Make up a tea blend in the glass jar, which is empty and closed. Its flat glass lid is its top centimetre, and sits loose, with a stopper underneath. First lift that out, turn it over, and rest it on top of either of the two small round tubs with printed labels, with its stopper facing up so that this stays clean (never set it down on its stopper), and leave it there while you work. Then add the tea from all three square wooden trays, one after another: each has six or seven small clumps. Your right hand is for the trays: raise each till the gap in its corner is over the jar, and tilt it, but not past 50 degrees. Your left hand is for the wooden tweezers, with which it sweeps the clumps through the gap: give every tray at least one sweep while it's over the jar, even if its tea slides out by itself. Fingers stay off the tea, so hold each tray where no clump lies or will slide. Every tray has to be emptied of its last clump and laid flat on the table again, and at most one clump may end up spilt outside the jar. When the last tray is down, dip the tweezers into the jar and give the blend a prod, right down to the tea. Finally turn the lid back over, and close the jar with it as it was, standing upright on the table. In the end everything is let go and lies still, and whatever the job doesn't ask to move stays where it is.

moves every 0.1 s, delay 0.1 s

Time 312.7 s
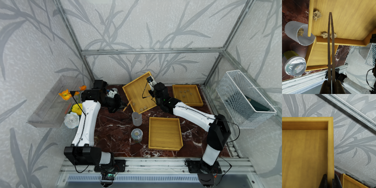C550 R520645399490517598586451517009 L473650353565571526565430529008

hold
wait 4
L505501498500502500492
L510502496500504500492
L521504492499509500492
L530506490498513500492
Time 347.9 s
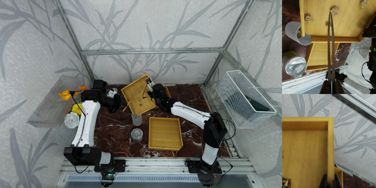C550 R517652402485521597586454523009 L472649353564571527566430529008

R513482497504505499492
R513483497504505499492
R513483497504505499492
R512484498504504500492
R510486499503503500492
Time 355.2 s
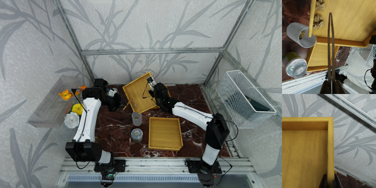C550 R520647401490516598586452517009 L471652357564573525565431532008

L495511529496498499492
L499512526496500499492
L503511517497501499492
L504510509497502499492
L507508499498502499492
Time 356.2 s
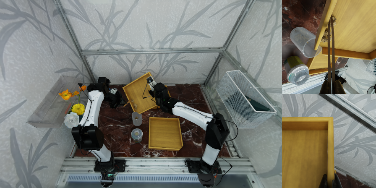C550 R520648401490517598585451517009 L471660365564575517565435540008

L512508478496504500492
L512508478496504500492
L511509477496504500492
L510510477495503500492
L510510477495503500492
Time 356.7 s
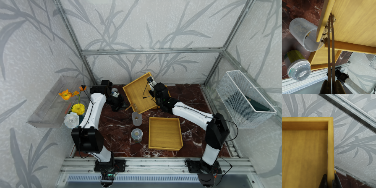C550 R520648401490517598586451517009 L474664359565576511567437540008

L510510478495504500492
L510510478495504500492
L509510479495503500492
L508511478495503500492
L507511478494503500492
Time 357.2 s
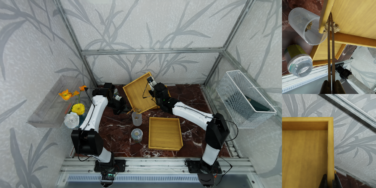C550 R520648401490517598586451517009 L477666354565576506569438539008

L504508476496502500492
L502505474
L498495467502499499492
L495486462507498499492
L492477479510496499492
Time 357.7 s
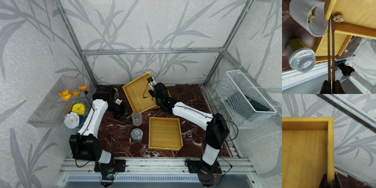C550 R520647401489516598587453517009 L477667346565576505569438538008

L491471499511495499492
L491474519509494499492
L492474529508495499492
L494479527506496499492
L495482524505497499492
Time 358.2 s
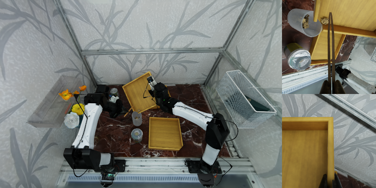C550 R520647401489516598587453517009 L474656348565573520567433532008

L496487516504498499492
L498489512503498499492
L499494506
L500497503
hold
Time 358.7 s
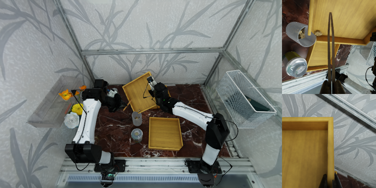C550 R520647401489516598586453517009 L472651355564572525566431530008

hold
hold
hold
hold
hold
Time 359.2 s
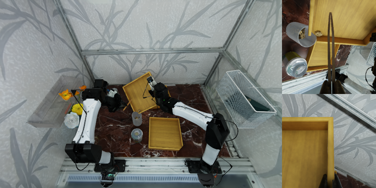C550 R520647401489516598586452517009 L472651355564572525566431530008

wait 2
L506502497499502500492
L510505494498503500492
L520511488496508500492
L527517483493511500492
L530523480491513500492
L529524480491513501492
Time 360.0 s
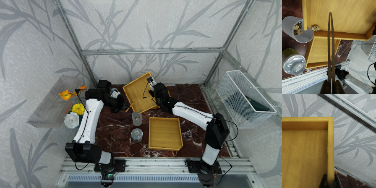C550 R520647401489516598586452517009 L478653352566573518568432527008

L525524487491511501492
L521522494491509501492
L516521503491506501492
L512520508492504501492
L505516505494501501492
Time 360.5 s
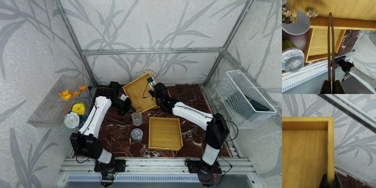C550 R520647401489516598586452517009 L486661349566575501572436527008

L499510502496499500492
L493507497498497500492
L490509494496496500492
L487511492496495500492
L486511490496495501492
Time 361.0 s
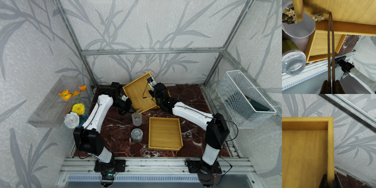C550 R520648401490517598586452517009 L485665351566575498571437531008

L486512488496495502492
L487511488496496502492
L488506483499496502492
L488500479501497502492
L488490472506497501492
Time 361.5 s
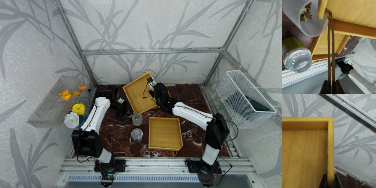C550 R520648401490517598586451517009 L480668348566575500569439538008

L488483468510496501492
L488479484511496501492
L488476504511495501492
L488478522508495501492
L489478529508495502492
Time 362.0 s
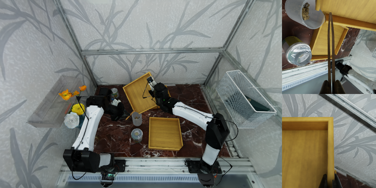C550 R520648401490517598586451517009 L476659344567573515566433533008

L492482525507497502492
L493485520506497502492
L494489515504498502492
L494493512503498502492
L496497507
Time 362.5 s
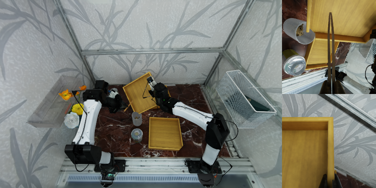C550 R520648401490517598586452517009 L474651354566571524565430530008

L497501502
L498502500
L498502500
L498502500
L498502500
L498502500
hold
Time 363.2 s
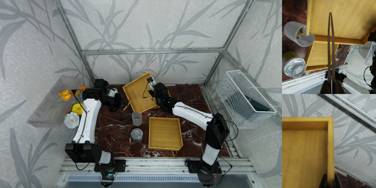C550 R520647401490516598586452517009 L473651355565572525565430530008

hold
hold
hold
hold
R503497504498500501492
R505494509496500502492
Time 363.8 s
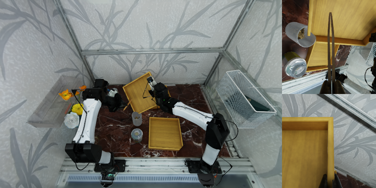C550 R520647401490516598586452517009 L473651355564572525566431530008

R514491519492501503492
R521495526488502503492
R534514528485504502492
R540534524483504500492
R545542520484505500492 L498504497
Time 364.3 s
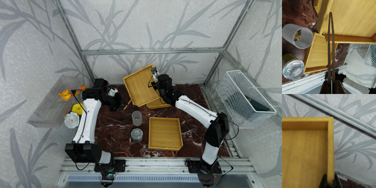C550 R524637407487518598591462519009 L474649356567570526564428527008

R552540520486507498492 L497506497496498502492
R560539520487510497492 L496507497495496503492
R569539520487512496492 L494509497494495504492
R562533516490512494492 L492510497494494504492
R554526512492512494492 L492510497494494504492
